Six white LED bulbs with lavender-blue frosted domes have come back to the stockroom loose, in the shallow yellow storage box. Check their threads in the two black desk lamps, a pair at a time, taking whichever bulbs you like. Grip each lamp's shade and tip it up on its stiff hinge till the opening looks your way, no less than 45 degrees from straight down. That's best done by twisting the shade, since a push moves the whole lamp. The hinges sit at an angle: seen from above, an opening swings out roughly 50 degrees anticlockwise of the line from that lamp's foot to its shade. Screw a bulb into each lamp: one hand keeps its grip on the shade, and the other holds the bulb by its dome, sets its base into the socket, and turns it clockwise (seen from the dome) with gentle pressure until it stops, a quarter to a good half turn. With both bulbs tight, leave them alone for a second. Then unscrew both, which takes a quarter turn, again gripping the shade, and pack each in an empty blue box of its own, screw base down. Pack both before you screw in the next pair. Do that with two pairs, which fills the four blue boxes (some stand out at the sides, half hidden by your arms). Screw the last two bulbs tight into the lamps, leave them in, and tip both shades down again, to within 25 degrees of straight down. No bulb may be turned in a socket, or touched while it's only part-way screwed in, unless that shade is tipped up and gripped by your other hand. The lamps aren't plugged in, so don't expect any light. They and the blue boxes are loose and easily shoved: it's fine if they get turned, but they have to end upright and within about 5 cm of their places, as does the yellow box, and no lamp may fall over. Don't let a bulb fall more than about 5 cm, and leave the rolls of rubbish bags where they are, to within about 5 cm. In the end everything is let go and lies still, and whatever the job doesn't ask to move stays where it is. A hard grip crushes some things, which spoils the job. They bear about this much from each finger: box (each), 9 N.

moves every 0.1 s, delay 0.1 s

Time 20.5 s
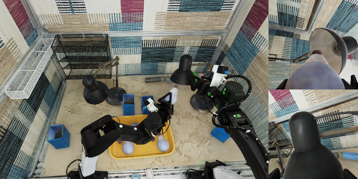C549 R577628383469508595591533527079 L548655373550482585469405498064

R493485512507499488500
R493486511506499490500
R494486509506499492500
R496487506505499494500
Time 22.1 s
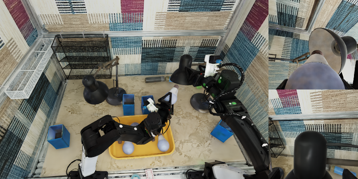C549 R573622391467505594594513532079 L548655373550481585469405497064

hold
hold
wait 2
R495500511
R492500519
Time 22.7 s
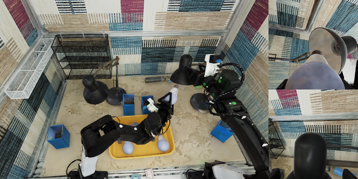C549 R573621391467504594594513532079 L548655373550481585469405497064

R491501521
R493502519499500501500
R495499515
R496496513
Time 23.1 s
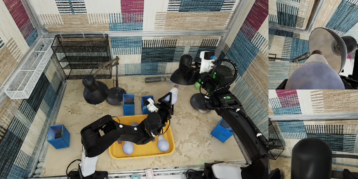C549 R570622398467506594594514532079 L548655373550481585469405497064

R496497510
R498499506
R498500506499500501500
R498500507
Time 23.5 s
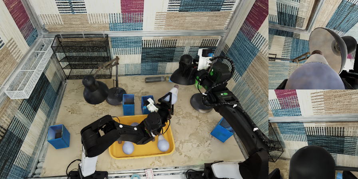C549 R569621401467505594594513532079 L548655373550481585469405498064

R497500508
R496502508
R497503506
R499502504
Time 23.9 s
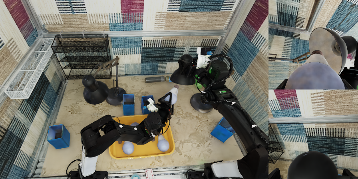C549 R568621403467505594594514532079 L548655373550482585469405498064

hold
hold
hold
hold
hold
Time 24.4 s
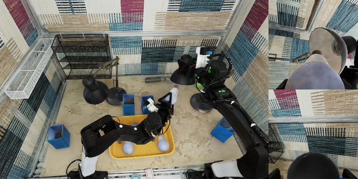C549 R568621404467505594594514532079 L548655373550482585469405498064

R500500500499500501460
R500500500499500501460
R500500500499500500480
R499500500500500500482
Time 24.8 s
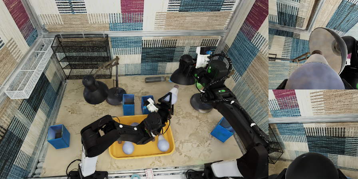C549 R568621404467505594594515532059 L548655373550482585469405498064

R499500500500500500482
R499500500500500500482
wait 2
R500501500498500504490
R500502500497500508490
R500502500494500512490
R500503500491500517490
R500503501487501523490
R501504501483501528490
R501504501482502530490
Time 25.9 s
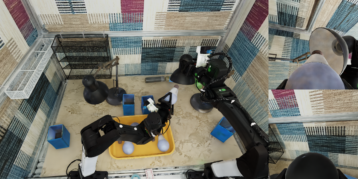C549 R568621405468508594593519530059 L548655373550482585469405498064

R501505500481502530490
R501506500482502530490
R501507499481502530490
R501507499479502529490
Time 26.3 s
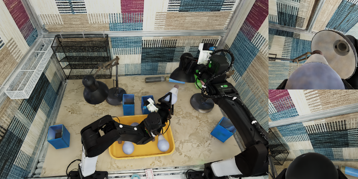C549 R569620406468513594591533526059 L548655373550482585469405498064

R501507500476501529490
R501507500475501528490
R500508499475501528490
R499508498475501528490
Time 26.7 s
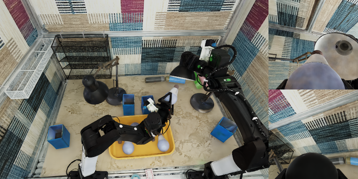C549 R569620407468523592587547518059 L548655373550482585469405498064

R498507497475501528490
R498508497474501528490
R498507497474502527490
R498508496475502527490
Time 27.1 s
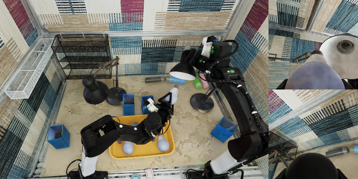C549 R570620409466535587581558509059 L548655373550482585469405498064

R497508494476502526490
R497508492478502524490 L503493495501499495500
R496509490478502524490 L506485491502498491500
R495509488481502523490 L508476488503496485500
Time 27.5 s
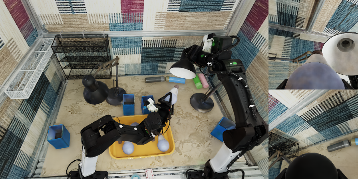C549 R571620411464541584579562504059 L549655372550481584468405497064

R495508486483503523490 L509469487503495481500
R495508486484504522490 L505467490503494480500
R496507486486503519490 L500470493503494481500
R496506487487502517490 L497475496502495484500
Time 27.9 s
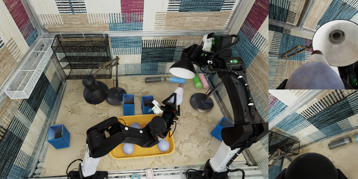C549 R570620411462543582577563503059 L553648367544471585454411494064

R497505488489501514490 L497479497501495486500
R498503490490501512490 L498482497501496488500
R498503491491502512490 L499485498501497490500
R499502492492501509490 L500488499500498492500
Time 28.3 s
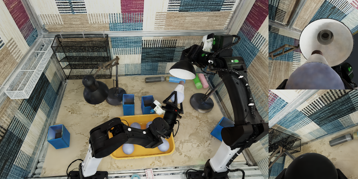C549 R570620410460544581577564503059 L553644366539466585446417491064

R499501492494500506490 L501489500500498493500
R499500492495499504490 L502488500500498492500
R499499492497499503490 L503489500500499493500
R499499492497499503490 L502493500500499495500
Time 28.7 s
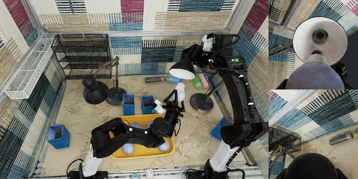C549 R570620410459545580576564502059 L553641366535463586441420489064

R499500492497499503490 L501496500499499496500
R499500492497499503490 L501497500499499497500
R499499492497499503490 L501498500
R499499492497499503490 L502498499
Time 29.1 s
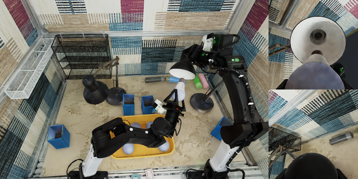C549 R570620410459545579576565503059 L553640366534462586440421489064

R499499493497500503490 L502498499
R499499494498500503490 L502498499
R500499496498501503490
R500499496498501503490
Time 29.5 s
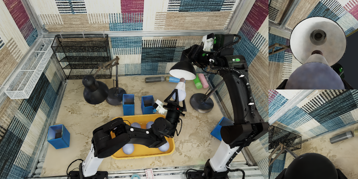C549 R570620409458546578576565503059 L553640366534462586439422489064

R500499496498501503490
R500499496498501503490
R500500497498501503490
R500500498499499501490 L501496509500501502500
R500500499500498499490 L502493516499501504500
L502493515499501504500
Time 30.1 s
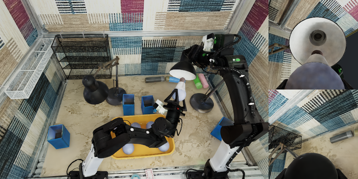C549 R570620408457546578576565504059 L554640367533463587438422490064

R500500501501498498490 L502492516499501505500
R500500503502498497490 L502491514499502505500
R500500504502498497490 L502489513500503505500
R501500505502498497490 L501487512500503504500
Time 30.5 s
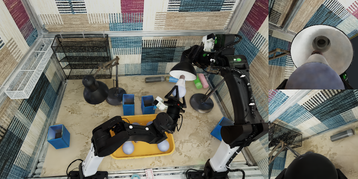C549 R569620407456547577576565504059 L555640372534466588442419492064

R501500505502498496490 L499486509500503503500
R501500506503499496490 L499484507501503502500
R501500507503499496490 L498482506
R501500507503499496490 L496480507501502501500
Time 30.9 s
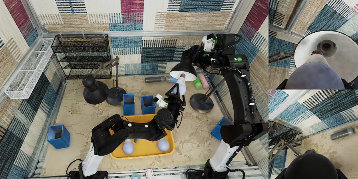C549 R569620407455547576576565505059 L556640375537469588445417493064

R501500507503499496490 L496480507
R501500506504499496490 L495481504
R501500506504499496490 L494481501
R501500506504500497490 L494482499
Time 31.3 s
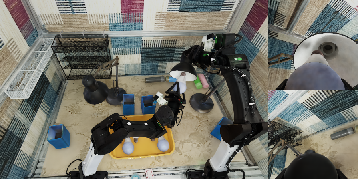C549 R569621407455548576576565504059 L557640377537470588447416494064

R501500506504500497490 L493481499502501498500
R502500506504500497490 L493481499502501498500
R502500506504500497490 L493481499502501498500
R501499506503499497490 L493482499502501498500
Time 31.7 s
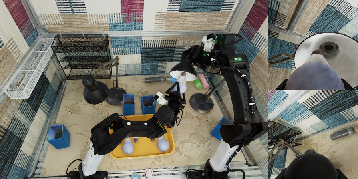C549 R569620407455547576576565504059 L556639377538470588447415494064

R500499505503499497490 L494486500
R500499505503499497490 L498494500
R500499505503499497490 L501502500
R501499505503499497490 L502505500
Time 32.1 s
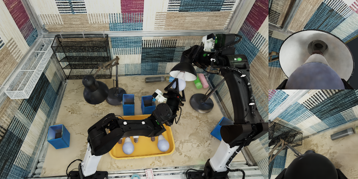C549 R569620407455547576576565504059 L554634377538468587445417493064

R501499505503499497490 L502504500
R501499505503499497490 L502504500
R501499505503499497490 L502504500
R500499505503499497490 L502504500
R500499505503499498490 L502504500
R501500505503499498490 L501504500
R501499505503499497490 L501504500
R500499505503499497490 L501503501
R500499505503499497490 L501503501
R501499505503499497490 L501503501
R501499505503499498490 L501503500
R501499505503499498490 L501503500
R500499505503499498490 L501503500
R500499505503499497490 L501503501
R500499505503499497490 L501503501
R500500505503499498490 L501503501
R501499505503499498490 L501502500
R501500505503499497490
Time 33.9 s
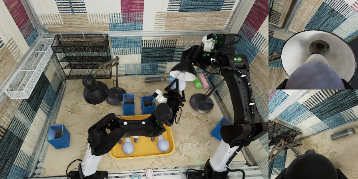C549 R569620407455547576576565504059 L555635377538468587445416493064

R500499505503499497490
R500499504503499498490
R500500503502499499490 L501498501500499499500
R500500501501500500490 L503495503500499498500
R499500500 L503494503501498497500
L502492503501498496500
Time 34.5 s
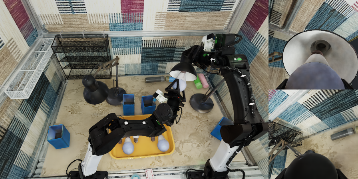C549 R569620407455547576576565504059 L556635378538468587445417493064

L501492503500497496500
L499492503500497497500
L497492502500497497500
L497495501
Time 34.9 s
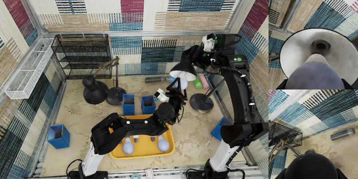C549 R569620407455547576576565504059 L557634378536467587443418492064

L497496501
L497496501
L498496501
L498496500
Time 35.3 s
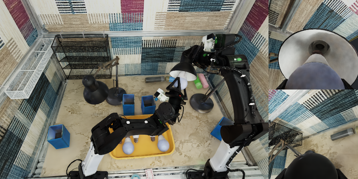C549 R569620407455547576576565505059 L556634379535467588443418492064

L499498500
hold
hold
hold
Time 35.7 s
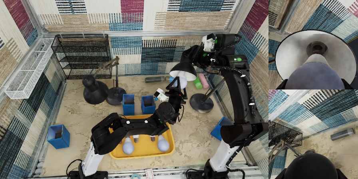C549 R569620407455547576576565505059 L556633379534467588442419491064

hold
L504499503
L508498507501500499500
L508498508
L506500509501499499500
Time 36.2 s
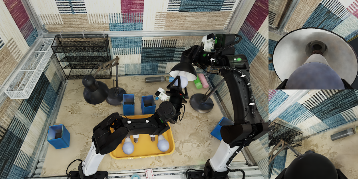C549 R569620407455547576576565505059 L558632380533465588441420490064

L503501507
L502499507
L501498507501499499500
L500497508
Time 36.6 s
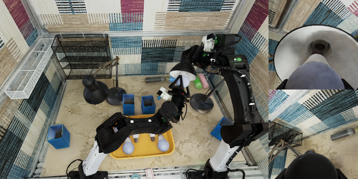C549 R569620407455547576576565505059 L560632381532464588440421490064

L500498509
L500499510501499499500
L501499511
L502498511501499498500
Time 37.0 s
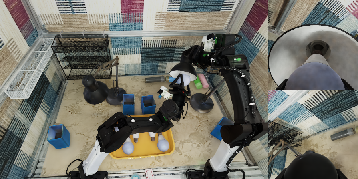C549 R569620407455547576576565505059 L560631382531463588439422488064

L502498511
L502497511501499498500
L503496511
R499500498 L503496509502500499500
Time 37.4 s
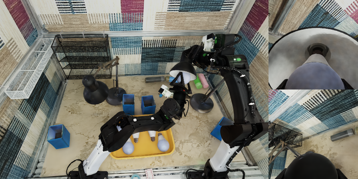C549 R569620408456547577576565504059 L560630385527462588437424486064

R499500498 L504495508501502501500
R499500498 L504494508500503502500
R499500498 L504495507500503502500
R500500498 L503496506500503502500
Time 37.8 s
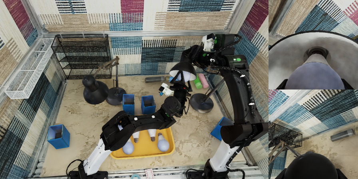C549 R569620408456546577576565504059 L561629387527462588437423486064

R500500498 L503497504500503501500
R500500498 L503497503501503501500
R500500498 L502497503501503501500
R500500497 L502498503501503501500
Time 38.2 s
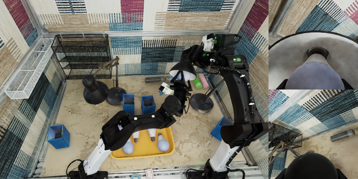C549 R569620408456546577576565504059 L561629387527462589437423486064

R500500497 L502498503501503501500
R500500497 L502498503501503501500
R499501497 L502498502
R498501496 L502498501
R498502496 L501499500
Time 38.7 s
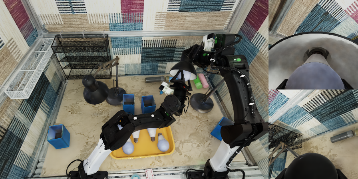C549 R570620408456546578576565504059 L561629388528462588437424487064

R498502496 L501499500
R498502496 L500499501501503502490
R498502496 L499499501501504503490
R498502496 L500499501501504503490
R499502496 L499499500501504503490
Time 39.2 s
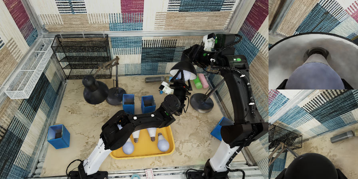C549 R570620409457545578576565505059 L562629388530461587437424487064

R499502495 L499499500503499509490
R499502495 L499499499506494516490
R499502495 L499499499508490523490
R498502495 L499500500510488526490
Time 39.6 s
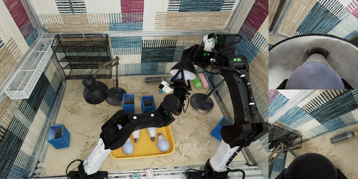C549 R570620409457545578576565505059 L562629389530461587444419483064

R498502495 L499500500510486527490
R499501496 L500499499510486527490
R499501497 L500500499510485527490
R499501497 L500500500511485527490
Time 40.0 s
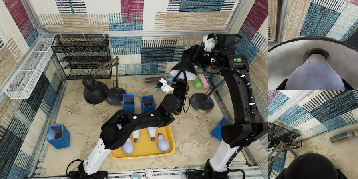C549 R570620408456546577576565505059 L561628389529461587469410470064

R500501498 L500500500511484527490
R500500498 L501500499511484526490
R500500498 L501501499511484526490
L500501499511484526490
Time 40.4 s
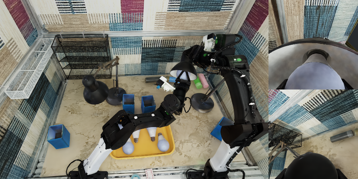C549 R570620408456546577576564505059 L561628389527459587493409460064

L500501499511484527490
L500501499511484527490
L501501499511484527490
L500501499510484527490
